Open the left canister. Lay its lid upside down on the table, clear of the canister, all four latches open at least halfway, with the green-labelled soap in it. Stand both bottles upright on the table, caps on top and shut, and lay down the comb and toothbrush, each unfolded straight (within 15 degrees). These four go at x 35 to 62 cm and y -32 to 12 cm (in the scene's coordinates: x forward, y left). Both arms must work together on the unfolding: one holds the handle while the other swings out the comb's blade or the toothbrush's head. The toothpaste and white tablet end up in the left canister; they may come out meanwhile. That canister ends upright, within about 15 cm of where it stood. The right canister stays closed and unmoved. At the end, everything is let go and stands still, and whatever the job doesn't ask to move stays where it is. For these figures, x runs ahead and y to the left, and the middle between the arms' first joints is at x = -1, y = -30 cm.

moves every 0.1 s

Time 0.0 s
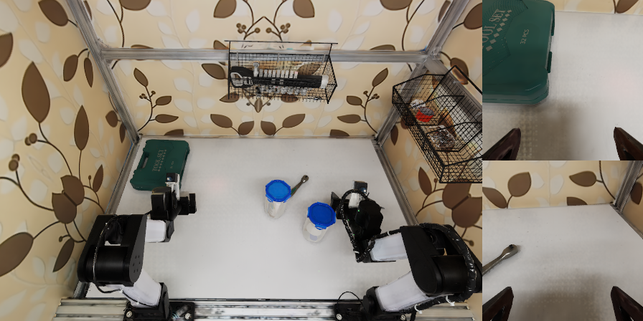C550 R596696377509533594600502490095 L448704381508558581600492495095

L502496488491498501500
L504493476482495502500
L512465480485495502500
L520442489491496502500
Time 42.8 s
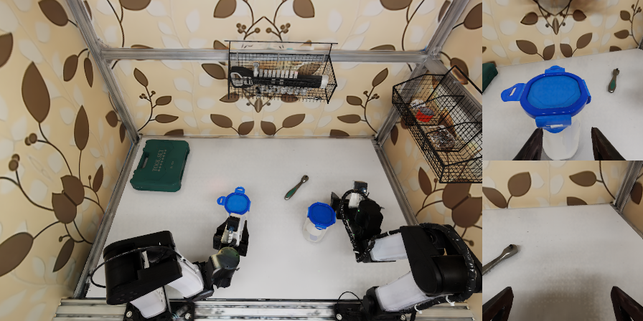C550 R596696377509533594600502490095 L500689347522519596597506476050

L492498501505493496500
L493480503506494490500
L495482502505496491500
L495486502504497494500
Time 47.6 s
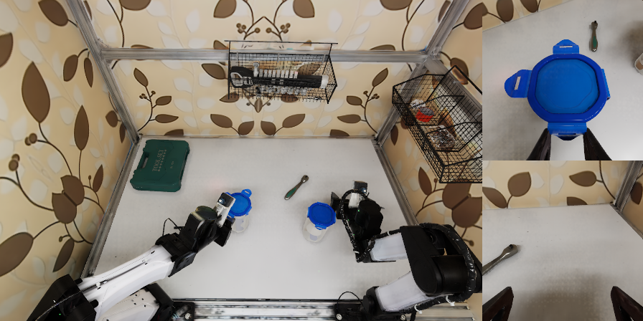C550 R596696377509533594600502490095 L493687349547560565581501441033

L489520480478525517500
L488518482479524518500
L487516483480524518500
L486515484481523519500
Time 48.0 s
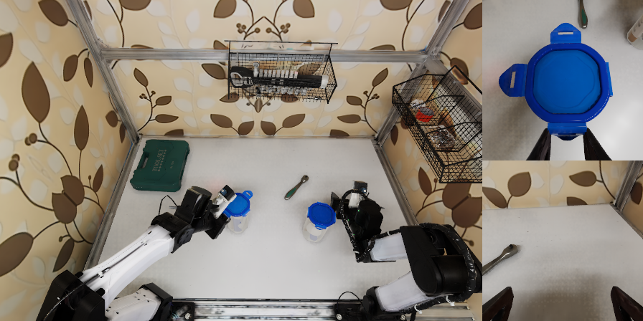C550 R596696377509533594600502490095 L490686350548576545569500427033

L485514485482523519500
L485512486483522519500
L485511488484522519500
L485510489485522520500
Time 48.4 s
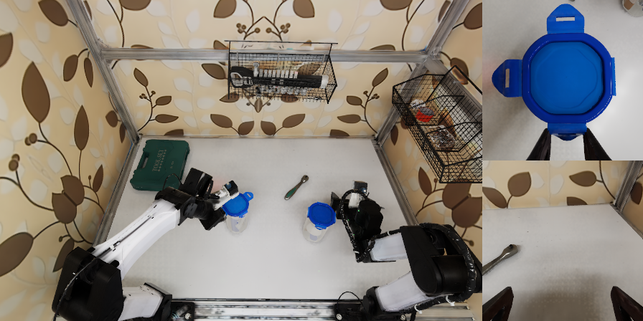C550 R596696377509533594600502490095 L487686351541587527554500416033

L485508491485522520500
L485507492486522521500
L485506493487522521500
L485505494489522522500
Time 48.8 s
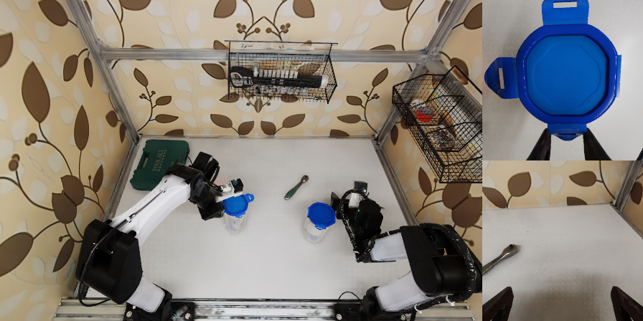C550 R596696377509533594600502490095 L485685353528595511538499408033

L486504496490522522500
L486503498492522523500
L487502499493522523500
L488501501494523524500
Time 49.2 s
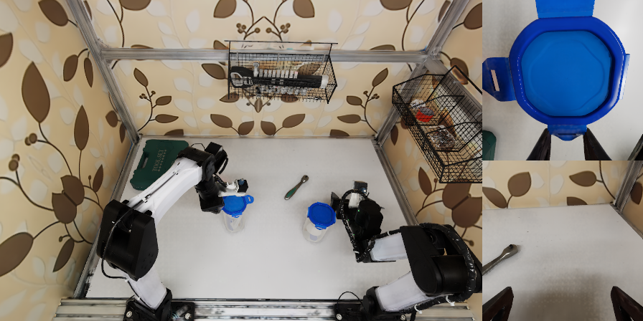C550 R596696377509533594600502490095 L482684357511599501521499402033

L489501503495523524500
L491500504496522524500
L491500505498522524500
L496500506499521522500
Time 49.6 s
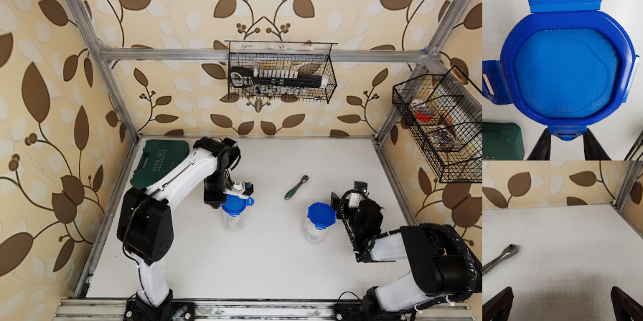C550 R596696377509533594600502490095 L482683360491600500501500400033

L499501506499521520500
L503502505499517516500
L506503502499514512500
L504504499498510508500
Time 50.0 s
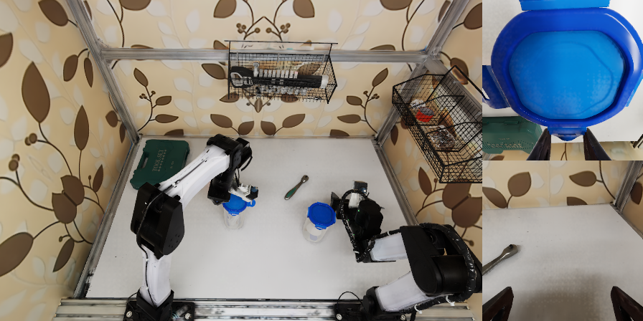C550 R596696377509533594600502490095 L483682363479598504488501401033

L503504497498507505500
L502505496497505504518
L502505495497504503518
L502505495497504503512
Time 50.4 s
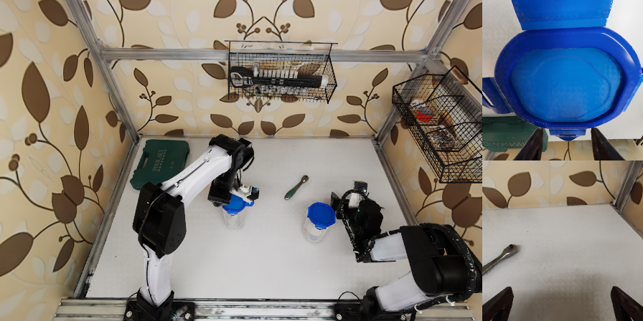C550 R596696377509533594600502490095 L483683364477597505485502401050

L501504495497504503500
L500504495497503503500
L499502496498502502500
L503502494496502499500
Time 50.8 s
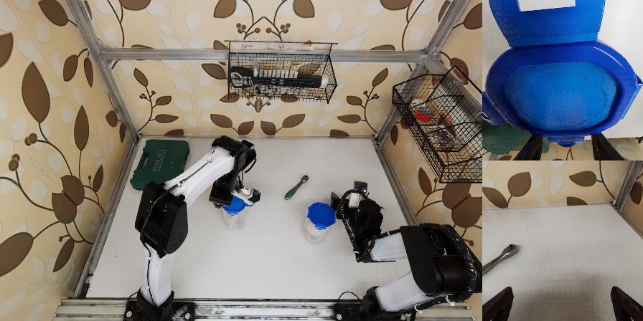C550 R596696377509533594600502490095 L484684363476597504482500402050

L507502493495503495500
L506496495496498489500
L505490496496494483500
L505486497497488477500
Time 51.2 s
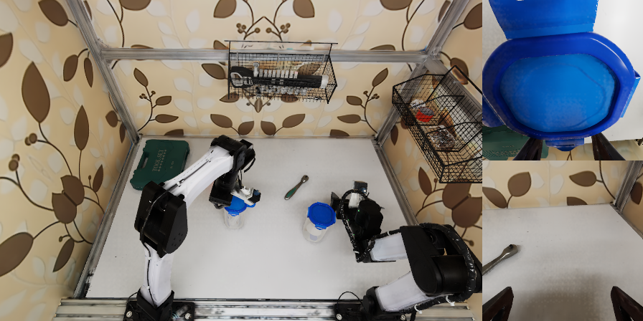C550 R596696377509533594600502490095 L485684362481598501483497401050

L503481499500483474500
L504481496502480473500
L504484493503478473500
L506487494503477473500
